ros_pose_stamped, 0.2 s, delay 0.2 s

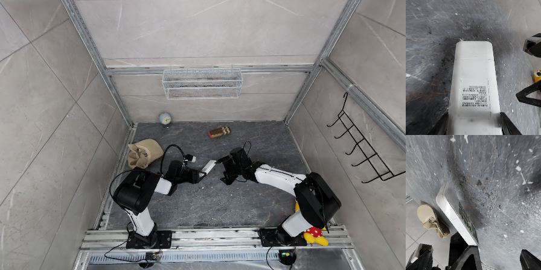R 304 -34 96, 32 60 -73, -74 -32 -59, 91. L 307 65 55, 37 -82 -44, -47 -58 66, 53. Camera -105 55 907, 63 0 -78, -1 -100 -1
right_pose: {position: {x: 0.3036, y: -0.0338, z: 0.0960}, orientation: {x: -0.812, y: 0.453, z: 0.007, w: 0.368}}
right_gripper: {position: 0.0908}
left_pose: {position: {x: 0.3072, y: 0.0651, z: 0.0552}, orientation: {x: 0.839, y: -0.130, z: 0.291, w: 0.441}}
left_gripper: {position: 0.0529}

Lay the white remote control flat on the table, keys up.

right_pose: {position: {x: 0.3221, y: -0.0453, z: 0.1300}, orientation: {x: -0.770, y: 0.372, z: -0.066, w: 0.513}}
right_gripper: {position: 0.0916}
left_pose: {position: {x: 0.3206, y: 0.0481, z: 0.1076}, orientation: {x: 0.783, y: -0.017, z: 0.255, w: 0.566}}
left_gripper: {position: 0.0397}
